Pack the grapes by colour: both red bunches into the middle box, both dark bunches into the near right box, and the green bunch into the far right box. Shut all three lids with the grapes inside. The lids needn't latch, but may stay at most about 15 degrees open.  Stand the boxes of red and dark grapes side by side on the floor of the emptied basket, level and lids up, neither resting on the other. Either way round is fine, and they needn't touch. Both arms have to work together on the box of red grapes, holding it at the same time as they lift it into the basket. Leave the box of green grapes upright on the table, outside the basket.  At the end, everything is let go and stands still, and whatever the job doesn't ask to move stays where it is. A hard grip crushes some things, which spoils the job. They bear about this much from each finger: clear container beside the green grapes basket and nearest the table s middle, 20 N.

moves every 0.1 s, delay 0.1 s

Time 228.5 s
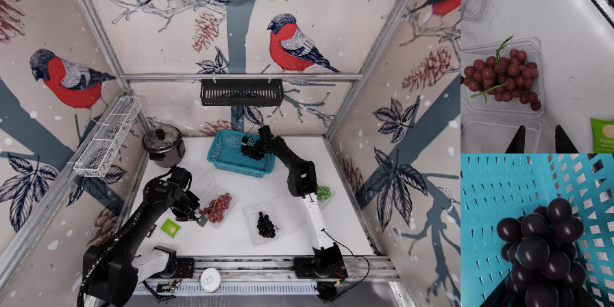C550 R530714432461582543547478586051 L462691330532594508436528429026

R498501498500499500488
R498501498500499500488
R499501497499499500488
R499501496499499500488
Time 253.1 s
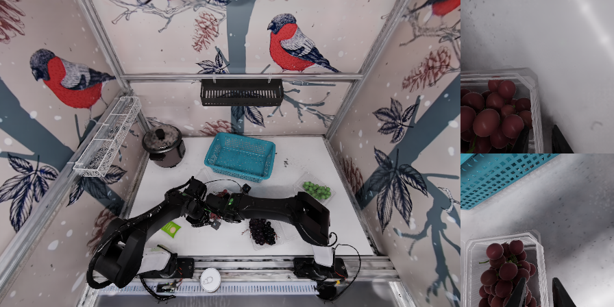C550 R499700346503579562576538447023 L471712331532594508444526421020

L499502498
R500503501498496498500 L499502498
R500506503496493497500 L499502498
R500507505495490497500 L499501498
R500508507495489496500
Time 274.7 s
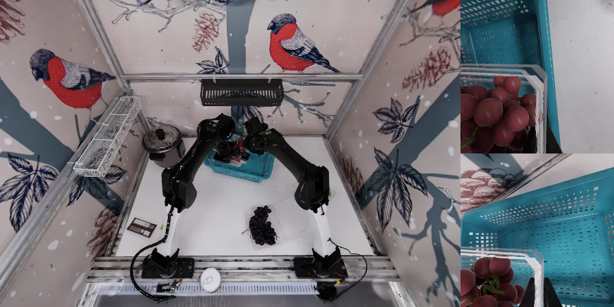C550 R523676411488581558586538465006 L498678387527595514459524412005

R497493514503495502500 L508501510502495501500
R496493513502495502500 L508501510502495501500
R496493512503496502500 L508501509503496501500
R496492510503496502500 L506501508503497501500
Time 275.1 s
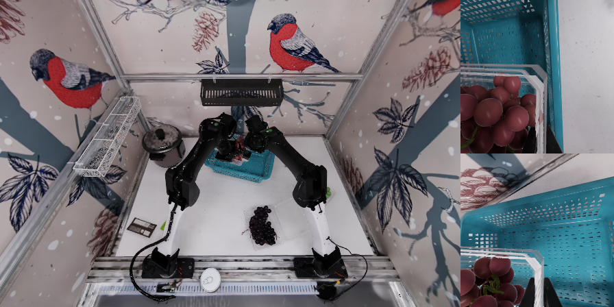C550 R524677414486581557587538468006 L499678389526595514463523410005

R495493506503497503500 L505501505503498501500
R496492506503498503500 L505500505503498501500
R496492506503498503500 L505500505503499501500
R496492506503499503500 L505500506503499501500
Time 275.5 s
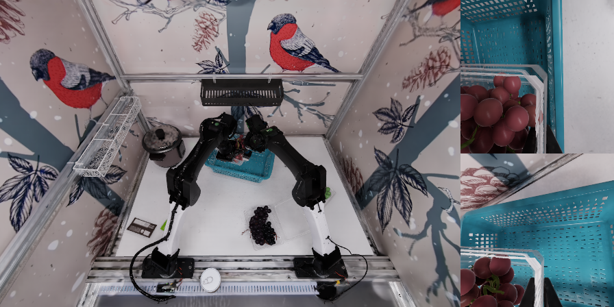C550 R524677414485581557587538469006 L500678389526595514464523410005

R496492506503499503500 L504500505503499501500
R494492506503499502500 L503500505503499501500
R494492505503499502500 L501500504
R495493503503499502500 L501500503
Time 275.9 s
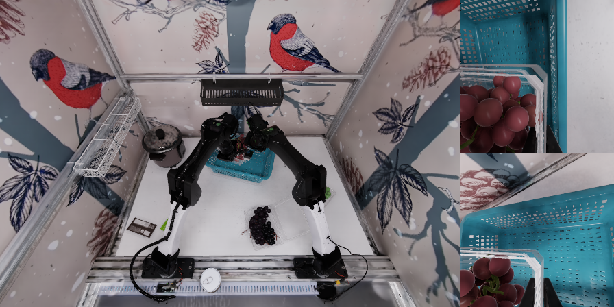C550 R524677416485581557587538469006 L500678390525595516465525410005

R497494501
R497495501
R498495500
R499495500
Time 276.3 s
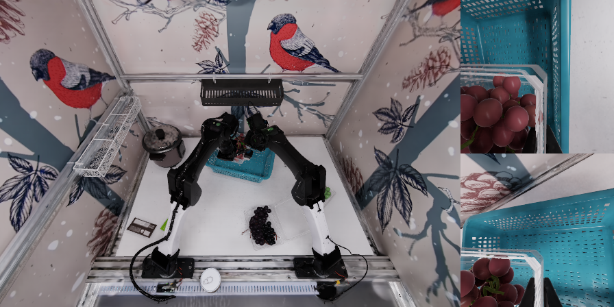C550 R524676416484580558587539470006 L500678391524595518465526410005

R499496499 L501501499
R499496499 L502501498
R500495498 L502501498
R500495498 L502500498
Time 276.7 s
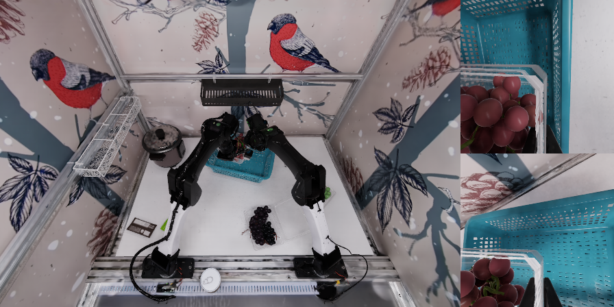C550 R523677417483579559587540471006 L500679391524595518465525410005

R500495498 L502500498
R500494498 L502499498
R500494498 L502499499
R500493499 L502498499
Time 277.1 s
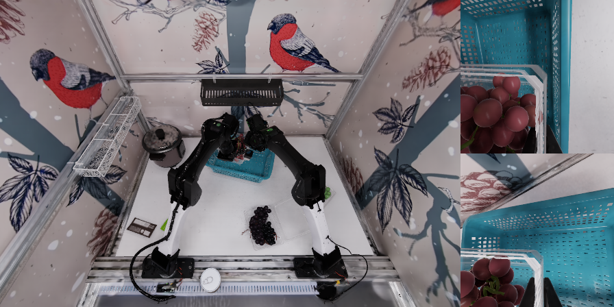C550 R524677417484580558587539470006 L500679391524596517465525410005

R499493499 L502498499
R499494499 L501498499
R499494499 L500498499
R499495499 L500498499
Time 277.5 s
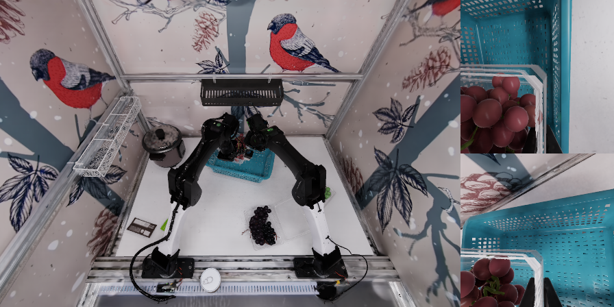C550 R524676417484579559587539470006 L501679391524595517465525410005

R498496499 L500498499
R498498499
R498498499
R498498500
R495506505 L497506504
R491514510500498501500 L494513508500499500500
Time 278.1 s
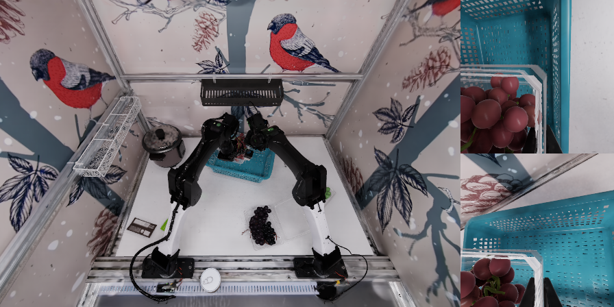C550 R524676416485579559587539470006 L501679391525595517465525410005

R488521515 L492520513
R485530519499497501500 L490524516500497500500
R482540520498497501500 L489528516500497501507
R481544519498497501500 L488530514499497501500
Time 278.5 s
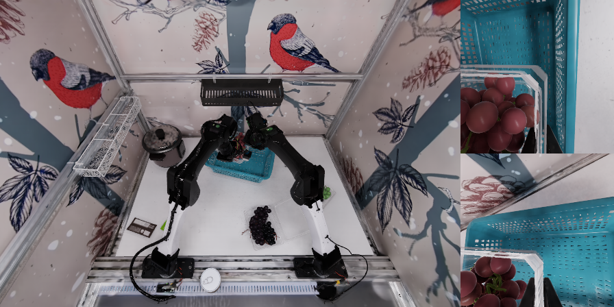C550 R523677419484579560588539472006 L499684393525595518466526409006

R481544516498498502500 L487528512
R480541516499498503500 L485526512
R479540515499498503500 L484525511499498501500
R478539514499498503500 L484523510
